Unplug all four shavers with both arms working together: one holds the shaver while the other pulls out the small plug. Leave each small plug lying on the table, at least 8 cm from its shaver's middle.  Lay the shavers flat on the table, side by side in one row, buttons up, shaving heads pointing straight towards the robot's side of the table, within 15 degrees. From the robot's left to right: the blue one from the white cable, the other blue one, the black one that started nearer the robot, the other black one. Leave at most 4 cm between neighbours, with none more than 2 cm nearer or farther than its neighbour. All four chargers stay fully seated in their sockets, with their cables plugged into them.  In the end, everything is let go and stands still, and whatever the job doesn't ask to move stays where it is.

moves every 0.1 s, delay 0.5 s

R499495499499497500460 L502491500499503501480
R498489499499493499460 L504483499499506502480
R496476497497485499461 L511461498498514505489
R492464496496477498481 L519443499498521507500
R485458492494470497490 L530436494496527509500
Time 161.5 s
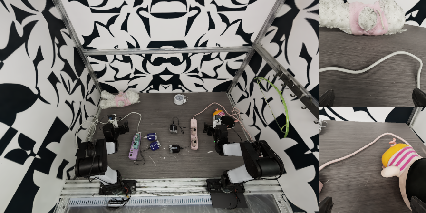C552 R594707370515541590599489488097 L430707374502538593598483505096

R476462487490465497500 L541445486492530509500
R468475478486462496500 L554465475487532509500
R464482471484461497500 L563476469485533509500
R460487464484461497500 L572486464485534509500
R458487460485461498500 L573488462487533510500
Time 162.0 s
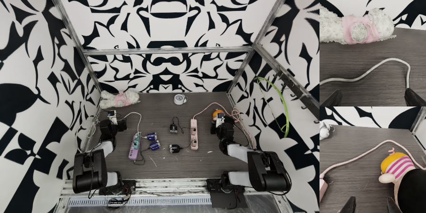C552 R596697370506540591599489499039 L433693375510537592599488494077

R456489456486461498500 L573496460489532510500
R456490453487461498500 L571501460491531510500
R456493450488462499500 L568508460492529510500
R456495449488462499500 L565511463494528511500
R456500448488463499500 L562517467494527511500
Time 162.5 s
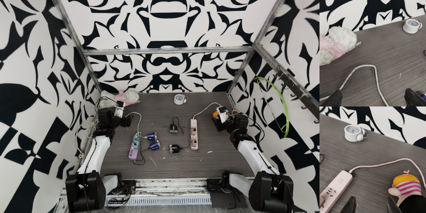C552 R589681365473548583591485539039 L453674369537547580591498459077

R455502448487463500500 L559523470495527511500
R456504447488464500500 L556528471495526511500
R459503449489465500500 L555530472496527510500
R465502453490469500500 L553533473497527509500
R470501458490472501500 L552536475498527508500
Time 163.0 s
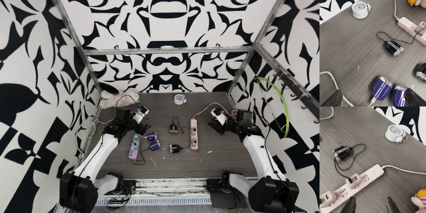C552 R576675353445558560566486574039 L483677353559561553566502425077

R478499465492479502500 L549538476499526507500
R483499471493484502500 L548537479500525505500
R488497477494489503500 L542531483501519502500
R491495482495492503500 L537527487502514499500
R493495486495495503500 L529517491502508497500
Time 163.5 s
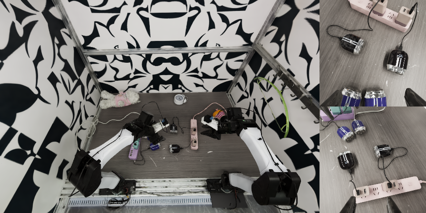C552 R561677340430566527529493595039 L506692340563574523534500406077

R494494488495496503500 L523513495502504496500
R494494489495497503500 L515509497502502497500
R495494490495497503500 L509508497
R495495490495498503500 L505505497
R495496491496498503500 L504504498
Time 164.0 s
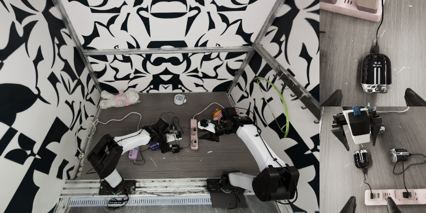C552 R557678334428568513514495599039 L521710331559581504509498400077

R497497493497499502500 L502504497
R498498496 L502504497
L501504496
L501504496
L501504496
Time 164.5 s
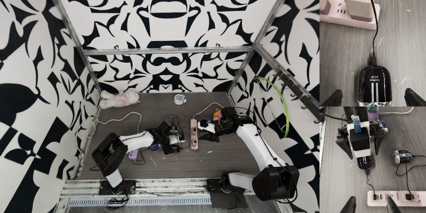C552 R556677333427567510512498599039 L525712330561579505506501400077

L501503497
L500502498
hold
hold
hold
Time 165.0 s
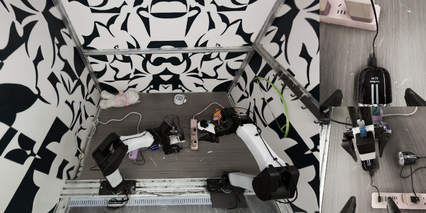C552 R556676331425566508511500599039 L526712330561579505506501400077

hold
L501503500
L502508500499499500500
L502515500
L502518500499498500500
L503516501
L504509502
L504506503
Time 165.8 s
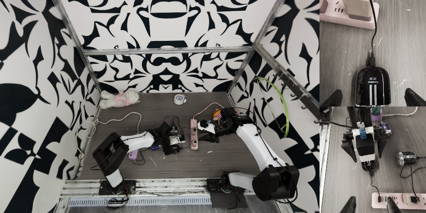C552 R556676331425566508511500599039 L526714330561579504507500400077

L503506503
L501508502
L501509501
L501507501
L501506502
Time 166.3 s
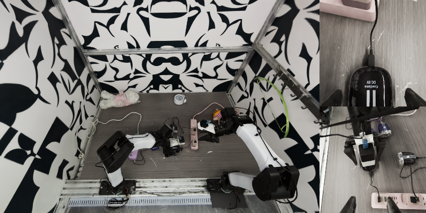C552 R556676331425566508511500599039 L526720329560580503508498400077

L501505502
L501504502
L500502501
hold
hold
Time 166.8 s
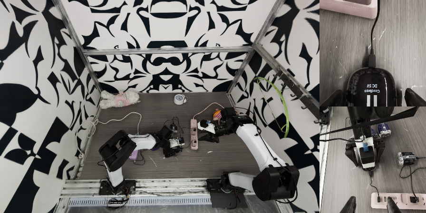C552 R556676331425566508511500599039 L526723329561579504508498400077

hold
L500500501501499500463
L500501501501499500463
L500500501501500500481
L500500500501500500485
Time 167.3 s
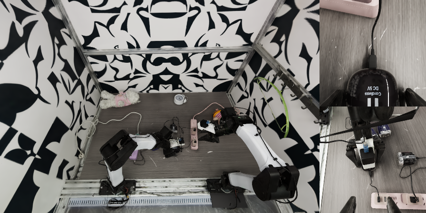C552 R556676331425566508511500599039 L526724329561579504508499400077

L499500500500500501485
L500500500500500500485
R499501500 L499494503500501498490
R498502500 L499489506500502496490
R489508501 L499474512500505489490
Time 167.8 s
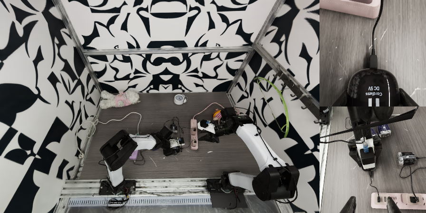C552 R556676331425566508511500599039 L527724329561579504509499400057

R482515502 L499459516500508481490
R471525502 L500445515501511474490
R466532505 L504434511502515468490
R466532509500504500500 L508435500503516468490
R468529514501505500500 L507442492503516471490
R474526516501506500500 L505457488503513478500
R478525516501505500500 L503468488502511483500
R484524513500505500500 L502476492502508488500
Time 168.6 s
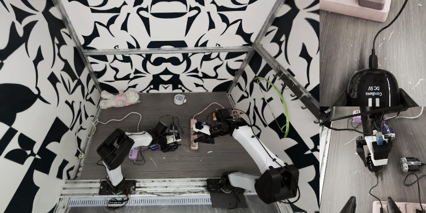C552 R548680330425566505507500600039 L523718335570571502507495400057

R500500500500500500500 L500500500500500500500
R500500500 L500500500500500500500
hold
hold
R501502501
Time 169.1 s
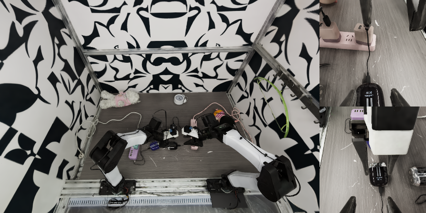C552 R536689331425566505508501600039 L525705333585551493494496400042

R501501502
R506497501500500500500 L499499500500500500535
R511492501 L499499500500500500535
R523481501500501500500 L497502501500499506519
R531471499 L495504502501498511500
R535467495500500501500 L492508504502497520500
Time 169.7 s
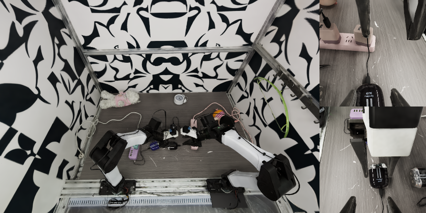C552 R535690331425566505508501600039 L525705334586551493494496400042

R534468490 L490509507504496526500
R527477485497497501500 L490510505505496527500
R520484484496496501500 L488514503503496525500
R510491484496496502500 L488514501502497519500
R505495486496497502500 L490511501501498513500
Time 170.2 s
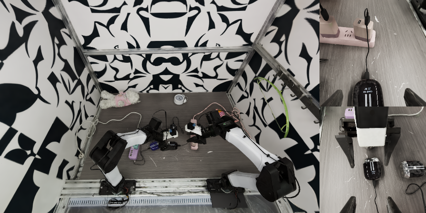C552 R543684334426567510512499599039 L523707334582556493496494400076

R501497489497497502500 L494507501501500508500
R500497492497498502500 L498502502501501504500
R499497494498499502500 L501500502
R498497495 L502498503
R499498496 L503497503
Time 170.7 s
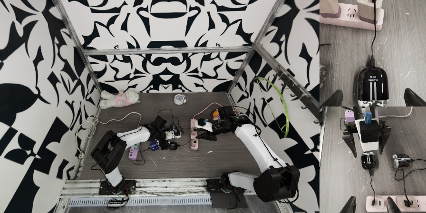C552 R553676334427567511513497599039 L521710335566575499501498400076

R499498496 L502498502
R499498496
R499498497
R499499498
hold
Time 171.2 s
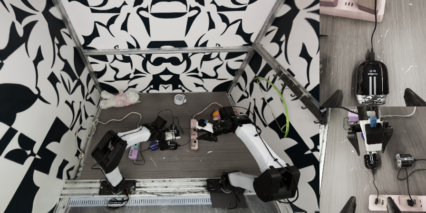C552 R554676332426567510511498599039 L520711335562578499502498400076

hold
hold
hold
hold
L503503500
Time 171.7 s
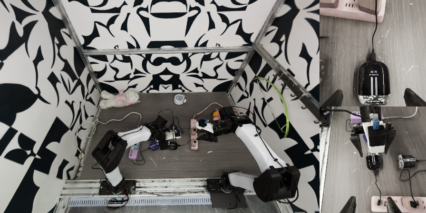C552 R553675331425566508511500599039 L520711335562579499501498400076

L505508500500499500500
L508515500
L508519501
L506519501500497499500
L503519501500496499500
L501517500500497500500
L500515500
L500514500
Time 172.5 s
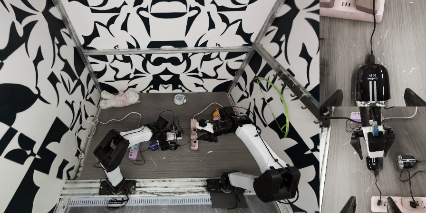C552 R553675331425566508511499599039 L522713335561579499500499400076

L498513499
L498513498
L498514497
L498513497
L497510497
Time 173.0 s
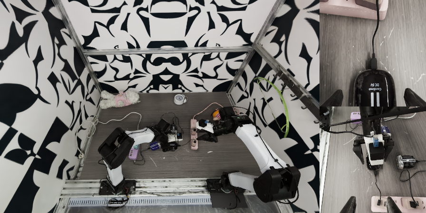C552 R553675331425566508511499599039 L524719336562579500501500400076

L497507498
L497505498
L497505498498497500500
L496506497498497500500
L497505498
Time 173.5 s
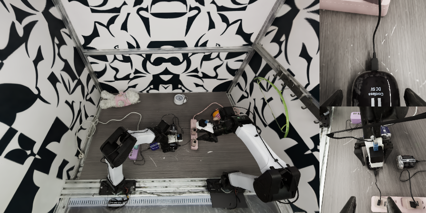C552 R553675331425566508511499599039 L524722336562579500501500400076

L498502499
hold
hold
hold
hold
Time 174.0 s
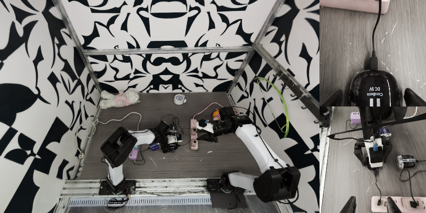C552 R553675331425566508511500599039 L523723335562579501502499400076

L500499500500501500464
L500499500500501500464
L500499500500501500481
L500499500500500500484
L500499500500500500484
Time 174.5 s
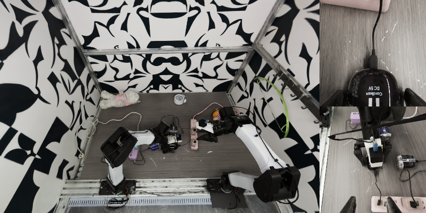C552 R553675331425566509511500599039 L523724335562579501503499400076

L500499500500500500484
R500501500 L500493503500501498490
R499501501 L500488506500501496490
R492508501 L501472510500504489490
R486513502 L503457513500506482490
R476523503 L506443510501508474490
R469527507 L511433503502510469490
R467529511502502499500 L514436491503512469490
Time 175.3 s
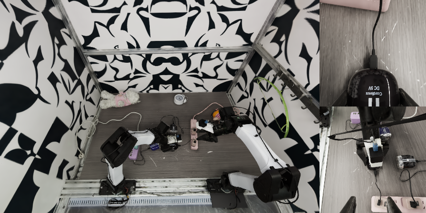C552 R553675331425566509511500599039 L523724335562579501503498400057

R469526515504503500500 L513445482503512471490
R474522519504504500500 L510460480502510477490
R477521518504504500500 L509468483502508481490
R481517517504504500500 L508473491502505486490
R484515514504503500500 L507476496503504489490
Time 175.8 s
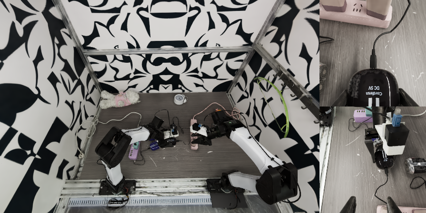C552 R545683329425566504508503600039 L522713339575566497501495400057

R489510513503503500500 L506479498503503491490
R492507511503502500500 L505482498502503492490
R495504509502502499500 L504483498502503493490
R497503507 L504483498502502494490
R498504505 L503486499502502495490
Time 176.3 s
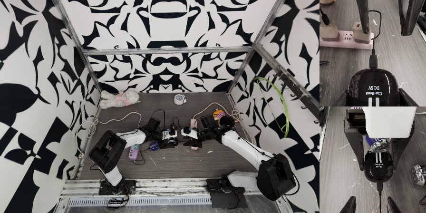C552 R536693330425566505509503600039 L523705333585551491492496400057

R498503505 L502491499502501496490
R498503505 L501497499
R498502504
R499500503
R499498502
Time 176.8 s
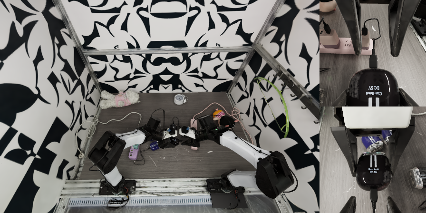C552 R534694332425565507511501599039 L524702333588547491491498400057

R499498502
R499498501
hold
hold
R500498501
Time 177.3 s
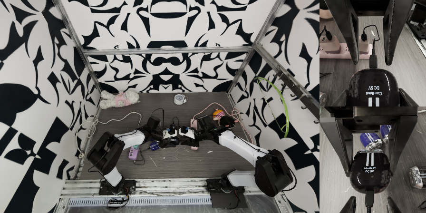C552 R534695333426566508511501599039 L525700333589544490489499401057

hold
hold
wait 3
R500500500500500500462
R500500500500500500462
R500500500500500500485
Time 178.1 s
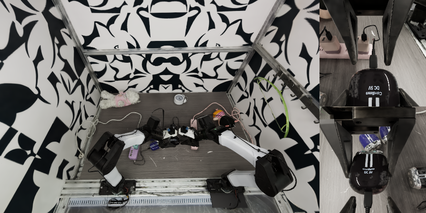C552 R534695333426566508511500599039 L525700333589544490489499401057

R501500501501500500493
R501500501501500500493
R500500501501500500493
R502500500 L498501500
R504499500 L496501500
R508498499 L493502500
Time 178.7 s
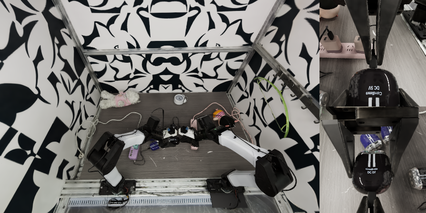C552 R534695333425566508511501599009 L525700333589545491490499400057

R512497498 L489504500
R517496497 L485505500
R522496497 L481507500
R524498497499502498493 L478511500497500503490
R525500496498502496493 L477514499496499503490
R513501492498499497493 L490505495
R506499491 L496501494
R503498493 L499499495500503499490
R502498494 L500498496
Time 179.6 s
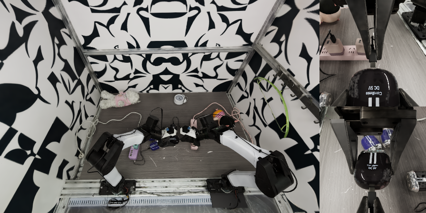C552 R536693334423564508510499600009 L522699334590543492490501400057

R501497495 L500498496
R501497495 L500498496
R501497496 L500498497
R501498497 L500498498
hold
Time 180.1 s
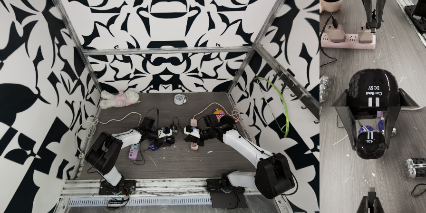C552 R541694334426566508512501599009 L518702335589545492492499400057

hold
hold
hold
hold
L496496501497498499490
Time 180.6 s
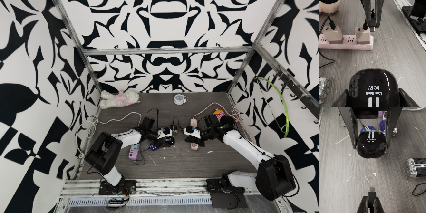C552 R541693332426567508511500599009 L518702334589545491490499400057

L491493501493496498490
L482485502485493494490
L473481503477489492490
R498503500500501497493 L468476505471487490490
R497506500499501494493 L468471504467486488490
R497514501498502486493 L471467505465487487490
R498521502497504478493 L473466506463487486490
R501531503495505471493 L478465509462487486490
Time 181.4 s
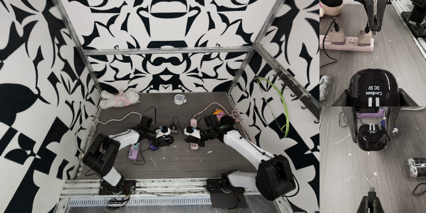C552 R541693332426567508511500599009 L514698335591541492494494400057

R505538503494507466493 L481465512462487486490
R510541503494509464493 L488469514463487485490
R512540503495509463493 L492474515464486485490
R515539503496509464493 L497482514464485485490
R516538503497509466493 L500484516466484485490
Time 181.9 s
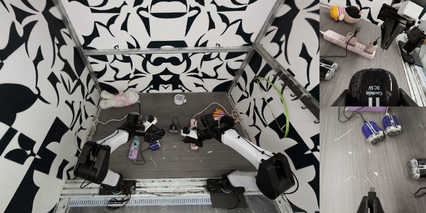C552 R538694332433574506508499600009 L501686340597524500510459409057

R516536502498508473493 L501484519468482486490
R515534502499507479493 L501485522469480486490
R513530502500506486493 L500487523469479486490
R510528502501504491493 L501490522469479486490
R508524501501503494493 L500492521472480487490
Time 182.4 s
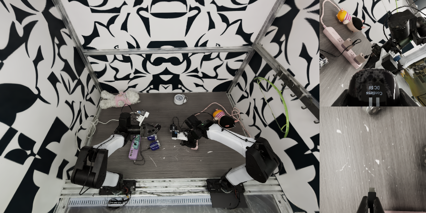C552 R536706332465594503511501599009 L497678343599510509513421440057

R508522500500502494493 L499492521475481488490
R507518500500502495493 L498492518481484490490
R506515499500502495493 L498492516486486492490
R507513498499502495521 L498493513492489494490
R507512497499502495521 L498495511495491495490
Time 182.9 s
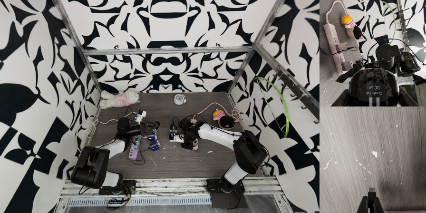C552 R538716333482598503516500599009 L497675347597503525509403478057

R508508497499502495516 L498496510498492497490
R507504497499501495500 L498496509500493497490
R506491497499501497500 L498496508501494498490
R505479496499501499500 L498496507501494498490
R501465499501501507500 L498497506501495499490
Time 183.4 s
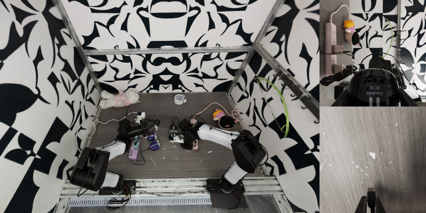C552 R538717333482598504516499599020 L498674350594502535502400501057

R498453501503502515500 L499498504501497499490
R493449501505501524500 L499498503
R490449502505501530500
R484452501505500533540
R479456501505499535540
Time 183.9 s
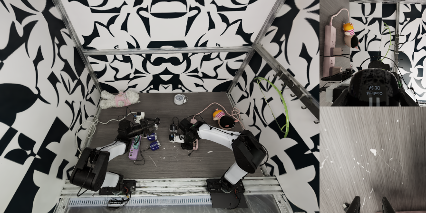C552 R539715333483599504517499599028 L497674351592501539500400503057

R472458505506498537540
R467457509507498538530
R461457513508499540519
R457456516508500541505
R454458519509500542500
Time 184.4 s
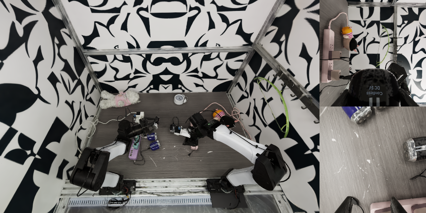C552 R537696335454588513522497597058 L497673352591500541499400501057

R452458522510501542500
R453461524511501541500
R453465523511501540500
R460466520511501535500
R468464517512501532500
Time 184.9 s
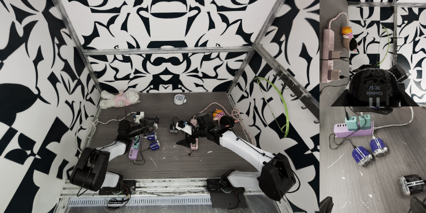C552 R527685337422560519524500597097 L497673352591500541499400501057

R478464512512501526500
R486469508510502521500
R493476504507502514500
R497483502505502510500
R499490502503502506500
